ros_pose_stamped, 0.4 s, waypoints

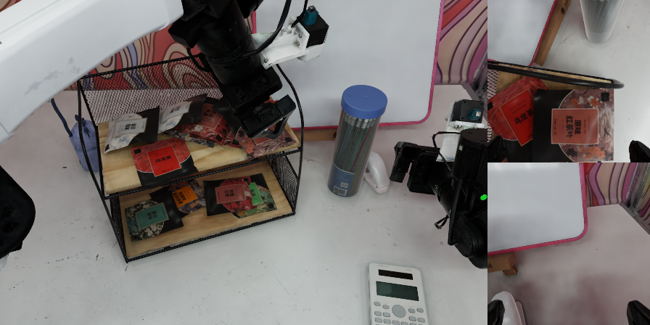R 413 -314 100, 94 -12 -33, -15 -99 -5, 94. L 380 -24 232, 33 -29 -90, -89 -41 -19, 94. Camera -65 -5 572, 70 1 -71, -1 -100 -2
right_pose: {position: {x: 0.4131, y: -0.3139, z: 0.0999}, orientation: {x: 0.812, y: -0.076, z: 0.578, w: 0.021}}
right_gripper: {position: 0.0940}
left_pose: {position: {x: 0.3795, y: -0.0235, z: 0.2317}, orientation: {x: 0.811, y: -0.540, z: 0.223, w: 0.030}}
left_gripper: {position: 0.0935}

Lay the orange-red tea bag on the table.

left_pose: {position: {x: 0.3772, y: -0.0267, z: 0.2226}, orientation: {x: 0.807, y: -0.542, z: 0.234, w: 0.030}}
